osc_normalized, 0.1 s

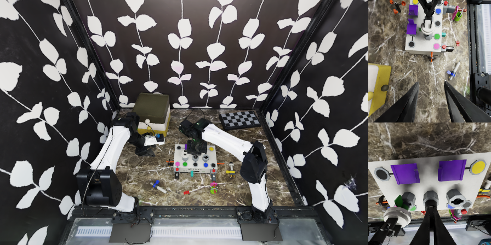R 272 -7 135, 1 -1 -100, -10 -99 1, 5. L 260 216 196, 2 -50 -86, -100 -4 0, 50. Camera -118 68 886, 63 -1 -77, 0 -100 1

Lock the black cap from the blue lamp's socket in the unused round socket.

[0.000, 0.000, 0.000, 0.000, 0.000, 0.000, 1.00, 0.000, 0.000, 0.000, 0.000, 0.000, 0.000, -0.10]
